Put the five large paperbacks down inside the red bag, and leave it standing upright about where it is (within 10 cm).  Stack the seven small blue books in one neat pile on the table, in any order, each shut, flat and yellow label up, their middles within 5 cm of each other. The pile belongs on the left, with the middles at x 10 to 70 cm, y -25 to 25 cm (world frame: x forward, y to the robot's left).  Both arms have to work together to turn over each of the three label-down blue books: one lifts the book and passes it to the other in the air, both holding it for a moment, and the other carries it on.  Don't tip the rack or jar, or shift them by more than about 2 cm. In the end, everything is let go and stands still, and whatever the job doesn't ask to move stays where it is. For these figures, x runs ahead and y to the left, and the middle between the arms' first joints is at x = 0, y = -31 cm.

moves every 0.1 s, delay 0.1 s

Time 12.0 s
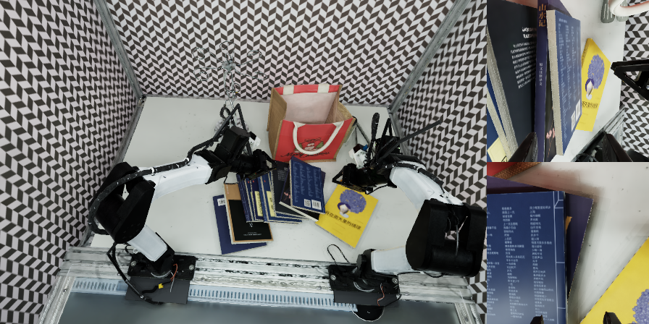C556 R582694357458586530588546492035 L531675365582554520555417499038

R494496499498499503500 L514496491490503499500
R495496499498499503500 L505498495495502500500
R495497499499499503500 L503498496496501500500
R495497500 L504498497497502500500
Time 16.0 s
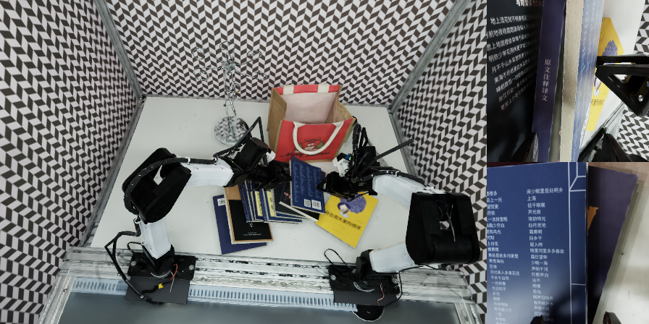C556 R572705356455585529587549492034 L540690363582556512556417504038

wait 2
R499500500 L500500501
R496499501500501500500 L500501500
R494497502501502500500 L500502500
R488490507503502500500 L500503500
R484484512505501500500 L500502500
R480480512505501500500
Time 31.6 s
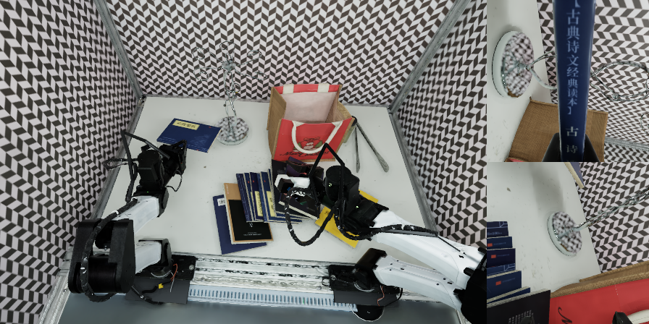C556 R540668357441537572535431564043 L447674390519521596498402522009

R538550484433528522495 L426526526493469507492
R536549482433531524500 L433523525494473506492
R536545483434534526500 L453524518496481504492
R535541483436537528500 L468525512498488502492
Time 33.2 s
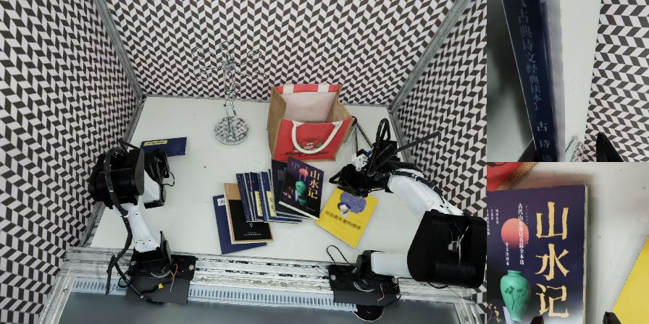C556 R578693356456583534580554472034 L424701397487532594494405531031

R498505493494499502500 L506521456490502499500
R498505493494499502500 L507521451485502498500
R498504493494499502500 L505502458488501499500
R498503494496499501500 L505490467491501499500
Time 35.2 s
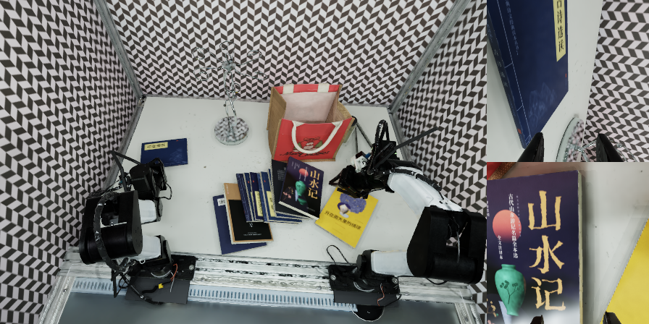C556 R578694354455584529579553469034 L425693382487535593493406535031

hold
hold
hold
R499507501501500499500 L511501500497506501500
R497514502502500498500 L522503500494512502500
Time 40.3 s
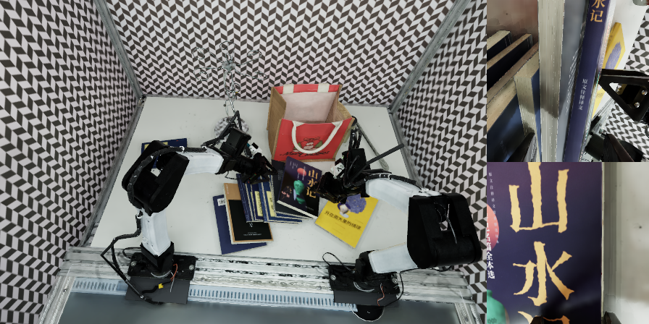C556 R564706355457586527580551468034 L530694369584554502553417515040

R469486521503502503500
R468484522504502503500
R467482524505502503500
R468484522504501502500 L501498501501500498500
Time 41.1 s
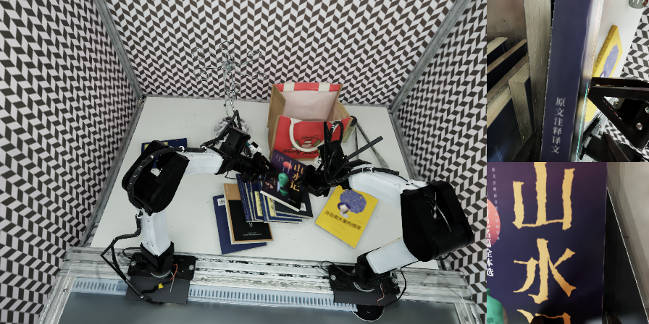C556 R551703359459587527581548466035 L529694371585553504552416515030

R480494509502497505500 L505488501501500486470
R484494502502495505500 L506489500500500486482
R488495495501493505500 L502497498495498490486
R494487491501491505500 L502490497495499490487
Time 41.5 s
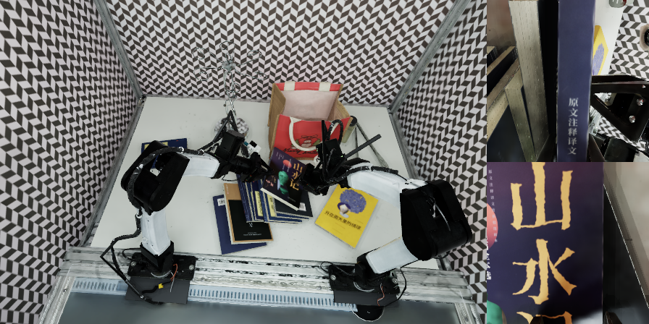C556 R551703360460588527581547465035 L529692371590543506542410509014

R499480487500490506500 L501482497496499490487
R515470483501490506500 L499473498496499490490
R530462484503490506500 L496464501498498489490
R540461488509488505500 L494449498500494490490
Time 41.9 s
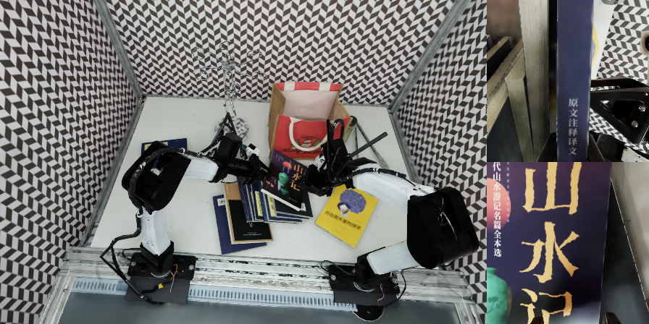C556 R556696356455586525581551471034 L529692370592538505537409516014

R541465488514483503500 L492436494502491491490
R524459493529473501500 L490419489507485490490
R509451498542465499500 L488413486510479490490
R493446495554459496505 L487414475512476489490
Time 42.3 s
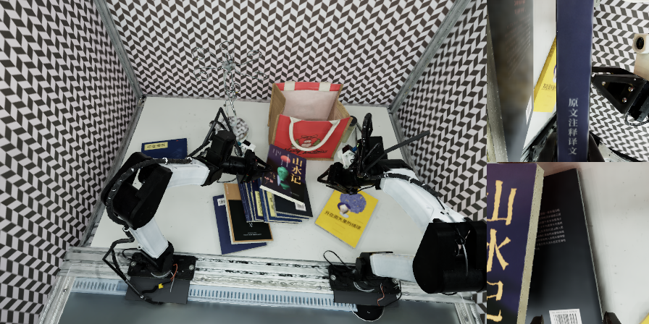C556 R569685355450579537583555496034 L526674365594532516529406517014

R485446491559456493505 L486416472512473489490
R483447489563457489505 L486415479513474484490
R483444490565458487500 L486411488514474480490
R484444490568460484500 L486430516512476479490
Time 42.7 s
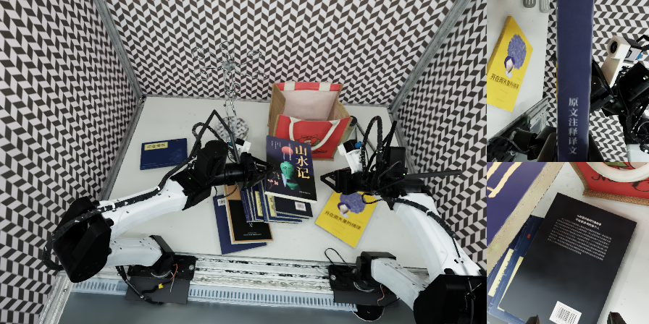C556 R566672351437557553576532556040 L524649351593516534515401507014

R485444489569462482500 L487448537510477479490
R484444487571465480500 L490467548508481482490
R484443486573467478500 L491476547507485484490
R485446484575470477505 L492476531507490487490
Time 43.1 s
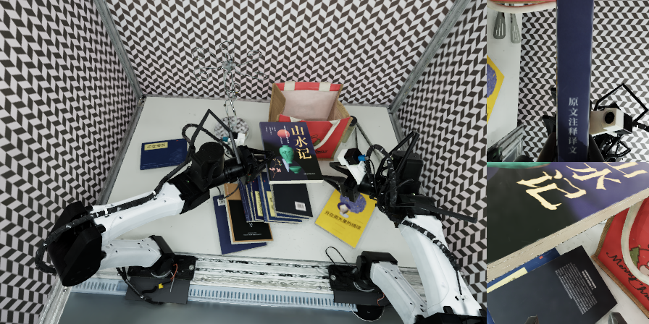C556 R563657350426531559552472581041 L523646361587509549506400507014

R486448484577472476506 L493472517507493489490
R486460484576475475500 L494466508508496489490
R486468483576477475500 L495466506508496490490
R486481489568483477500 L495467506508496490490
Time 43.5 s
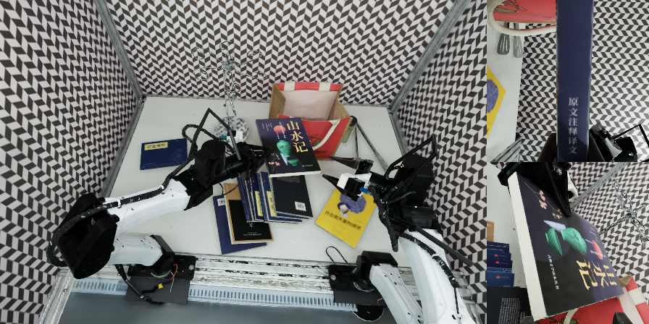C556 R559644347415509553521415548046 L522648364586508551504400508014

R487488496561488480500 L494468506508496491490
R483490502545492486500 L495468505508496491490
R480490506532495491500 L495469505508496491490
R481490506518497496500 L495470505507497491490
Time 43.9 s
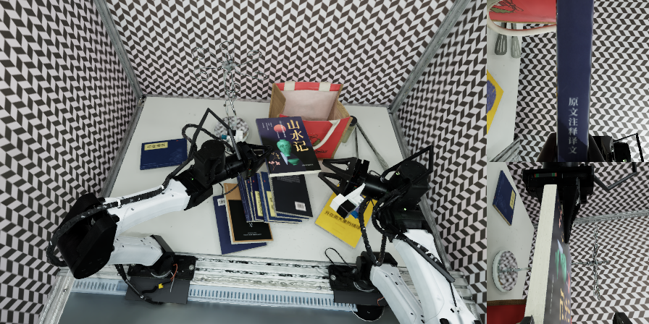C556 R552641346409500542503400506046 L522646364586506552503400507014

R485492507509499499500 L495474504506497493490
R493494507504502500500 L496479502505498494490
R498494507503503500500 L497484501504499496490
R501493507503503500500 L499489500502500498490
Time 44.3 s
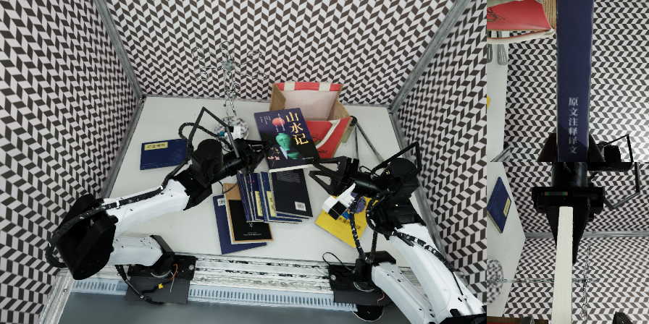C556 R548641346408499540502400501046 L521641365584498554497400502014

R501493506503502501500 L500495500
R501493505502502501500
R501493504502502501500
R501494503
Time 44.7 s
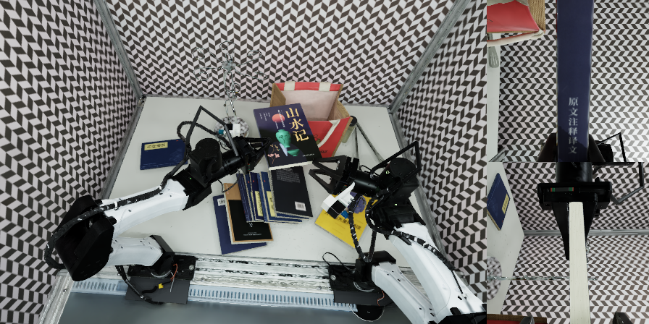C556 R548640347409498541502400499046 L521639365584496554495400500014

R501495502 L501503500
R500495501 L500503500
R500496501 L500503500
R500497501 L500503500
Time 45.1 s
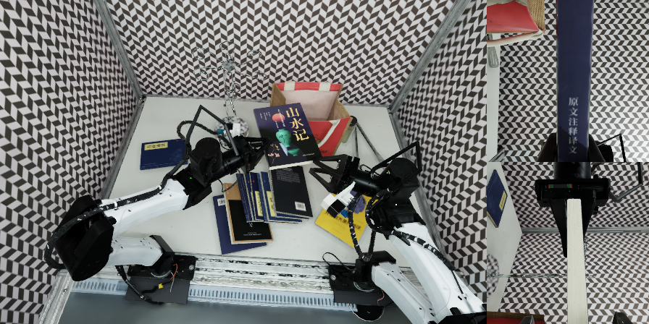C556 R549639348409497542502400498046 L521639365584497554496400501014

hold
hold
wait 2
R499496503501501500500
R497493506502503500500
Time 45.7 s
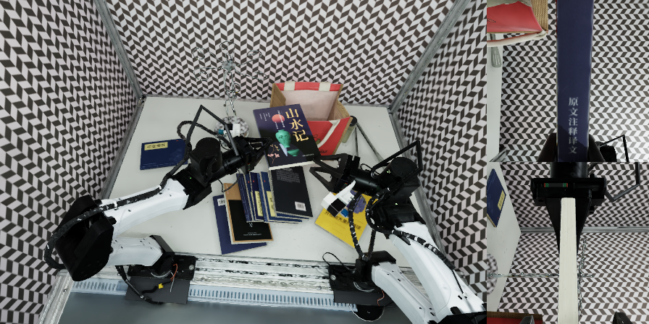C556 R549639348409497542502400498046 L521640365584498554497400502014

R491493509501504501500
R486496512500505501500
R484501512499504501486
R484503513499504501486
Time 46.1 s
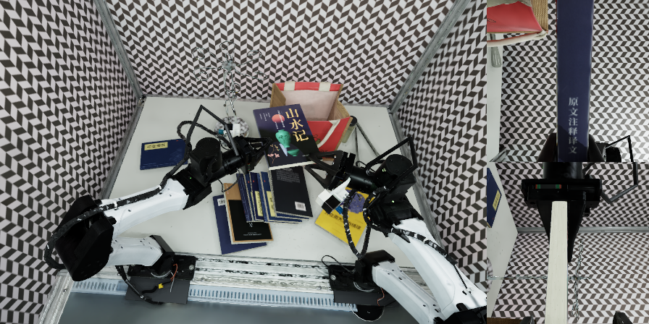C556 R544637350409497542503400499040 L521640365584498554497400502014

R489504509500503500469
R493503506501502500477
R498501503501501500480
R499499501501501500486
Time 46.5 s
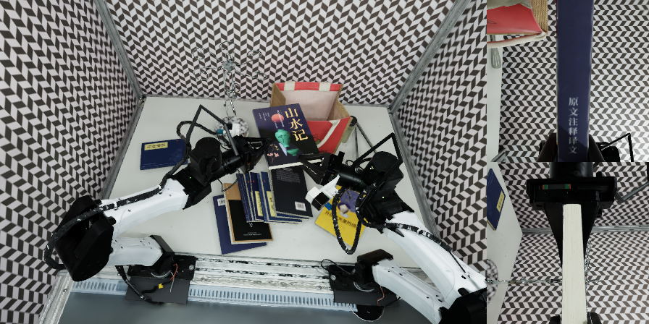C556 R540640352410498543502400501014 L520640366584498554496400502014

R499499501501501500487 L501500499501500500514
R499499501501501500487 L501501499501500500507
L497501496500501501532
L495503492499501502523
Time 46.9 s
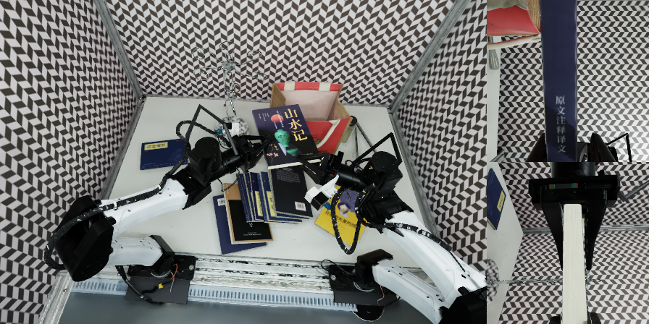C556 R540640352410499543502400502014 L520638366584496555495400500033

R501500499499499500490 L484512484498503505514
R503501499496499500490 L475524477497504509500
R508496503486499503490 L472538473496508518500
R514489508478500505490 L473550475494511526500
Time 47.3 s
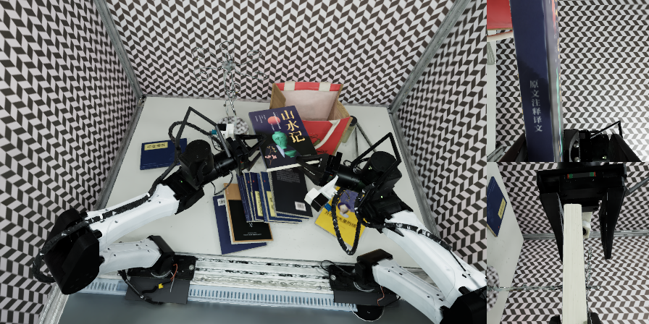C556 R539640351408499539503400505014 L514636359585495552496400497047

R525470518469501510490 L486570484490518537495
R529451521464500514490 L499593489484524547495
R533433522463498519490 L512607496478530549495
R534427521461497522490 L516614496474533548500
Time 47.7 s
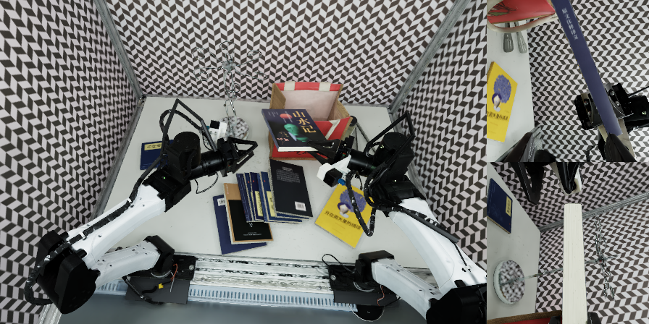C556 R550629362412504548517409538014 L513643360590520539524403494042

R538437524456497525490 L512608496472530540500
R541446527452497526490 L507590492473525531500
R542465530453499525490 L499565490478517521500
R541478530456500523490 L496550488481510514500
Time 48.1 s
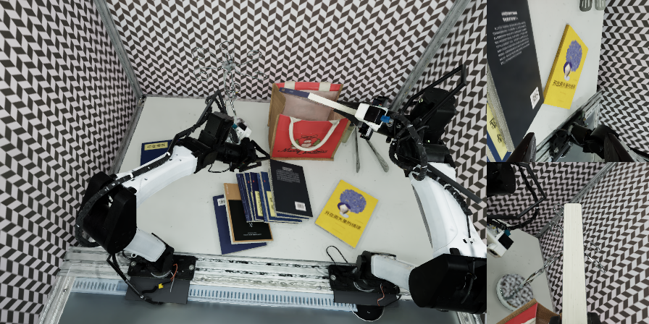C556 R565612376415503552539438568014 L522667367584552512552415501041

R527504522468501515490 L491538485484505510500
R516522516478502507490 L490531485486502508500
R503539512484502498490 L490528486487501508500
R498548513487503493490 L490527487487501508500
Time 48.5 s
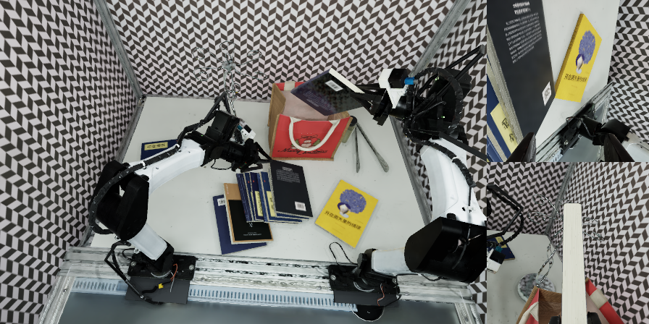C556 R573617384417509555549465580014 L522669366584554508554416501041

R494552519487504489490 L490527487487501508500
R492552522486504488490 L490527487487501508500
R492550524484504487490 L490529486487501508500
R492549525484504486490 L490527487488501508500
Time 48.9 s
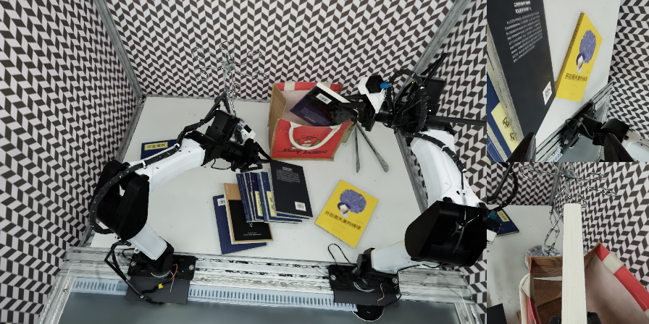C556 R571634391423528557550473582014 L522671366583556506556417503041

R492548522484504486490 L492521488490501506500
R491549518484503486490 L493514489493500504500
R491548514485502487490 L495509492495500503500
R490545512487501488490 L496507494497500502500
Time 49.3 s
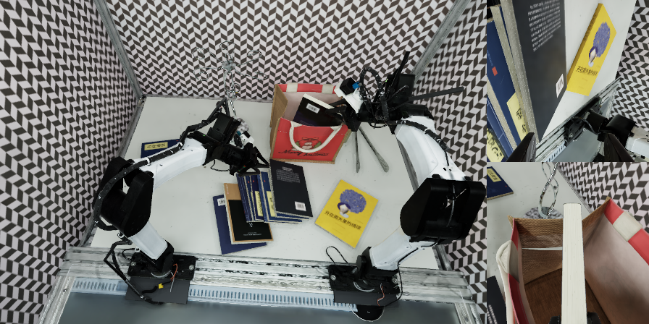C556 R569651399431549554551480584014 L520675364580559502559420508041

R492537508491500492490 L498503497
R492528506495499496490
R495512504499499500514
R495504502501498502510
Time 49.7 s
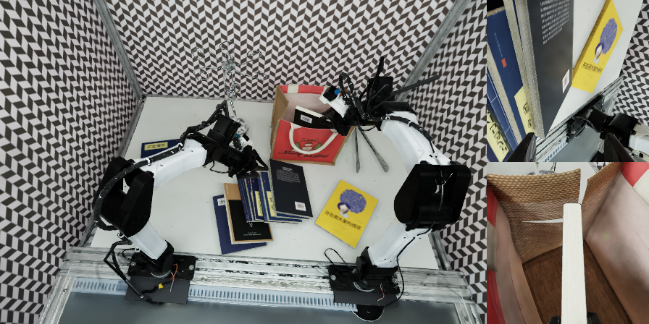C556 R568661401437559550551483584015 L519676363580560501560421510041

R495502501501498503517
R496506497498498503508
R496508494497498503505
R495509493496497503500
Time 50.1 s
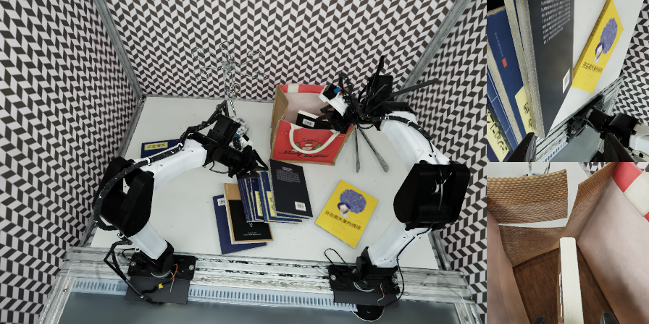C556 R568659403437557553551478583032 L519676363580560501560421510041

R495510493495497503500
R495510492495497503500
R495510492495497503500
R496510492495498503500
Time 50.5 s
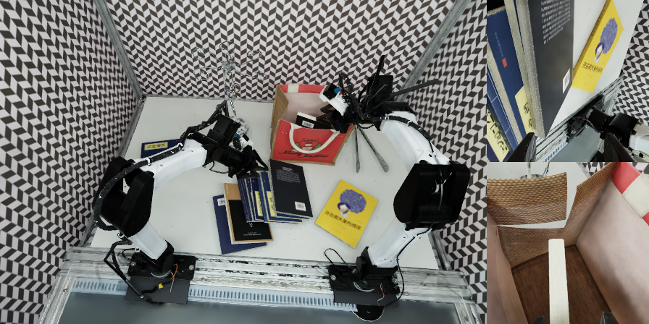C556 R567659403437557553551478583032 L519676363580560501560421510041

R496509493495498502500
R498508494496499501500
R498505497497499501500
R499504498
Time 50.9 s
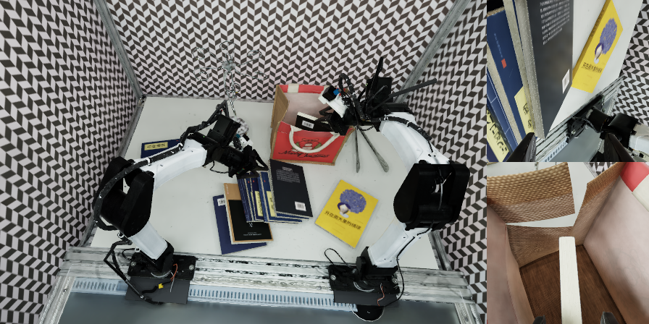C556 R567661402435557550550482585032 L520676363580560501560421509041

R500503499
hold
hold
hold
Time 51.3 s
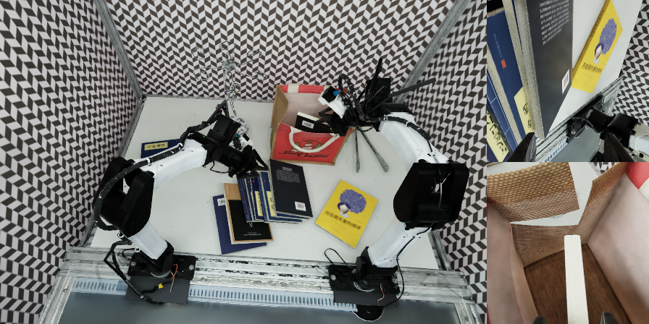C556 R566661401434557549549484585032 L520676363580560501560420509041

hold
R501489498499501503500 L503506500500499500500
R502477494497501507500 L505512501501498500500
R504455491497501512500 L509521502501497500500
R506435490499501515500 L512528504502497500500
R512436481496505516500 L514534503
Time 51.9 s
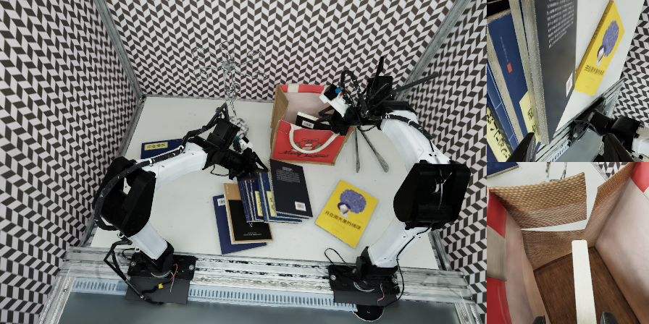C556 R566655399430554547550491586032 L520680363581559502559420509041

R514447469490508516500 L513539503500498501500
R514469447481513514500 L510532503
R514482433477517511500 L508522505499499501500
R513496419473520509500 L507510506
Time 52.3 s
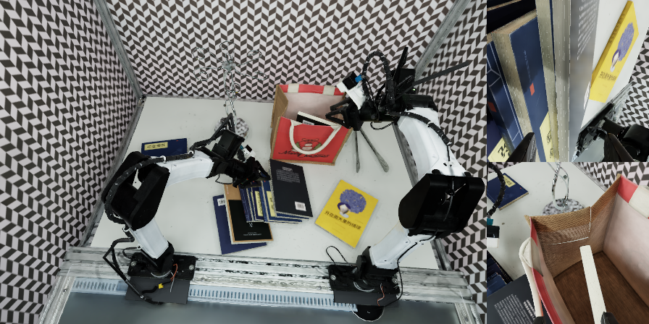C556 R570646387429553546560511579032 L523690362580560502559420510041

R513504415471522508500 L505505505
R514514430473523507500 L504503504
R514522445475524506500 L504503503
R511542473475524505500 L504503503
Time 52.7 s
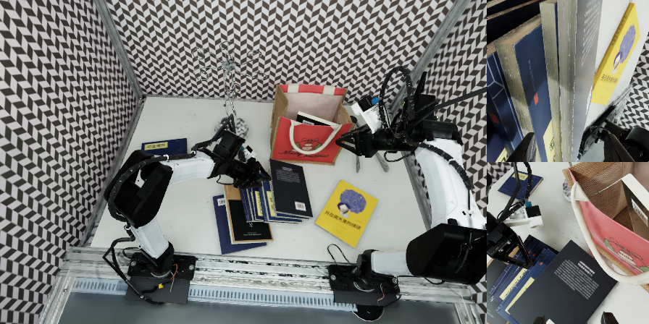C556 R573650362433559545571536560032 L523691362580560502559420510041

R508557493475525505500 L504503503
R505569511477526504500 L503503503
R502571521480526502500 L503502503
R500568527484525501500 L503501503
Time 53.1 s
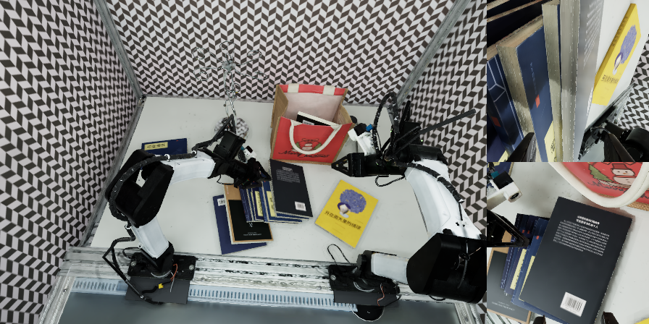C556 R572673356438569536578556528032 L523692363580560502560420511041

R500567530487525501500 L502500502
R497560527492522500500
R494554524496518499500
R492539521502512498500
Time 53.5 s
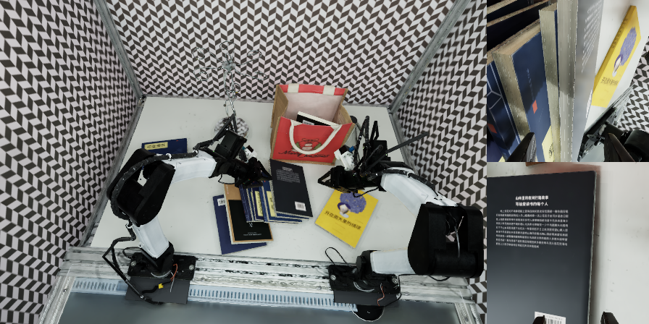C556 R568698356443577529580560499032 L524692363580560502560420511041

R492529519505508498500
R492516517507506498500
R491509516507504498500
R490503514507504498500
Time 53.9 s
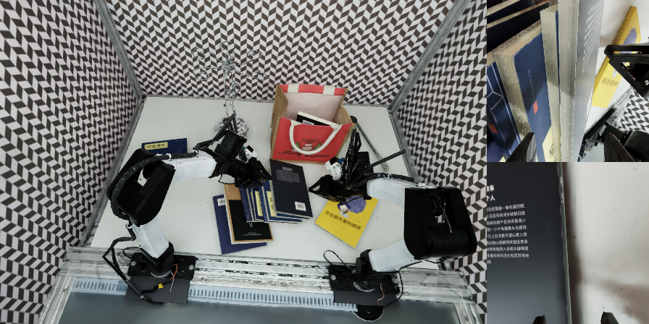C556 R563709356444578528580560494032 L524692363580560502560421511041

R490501513507503498500
R492499511506502498500
R495498511506502498500
R499497511506501498500
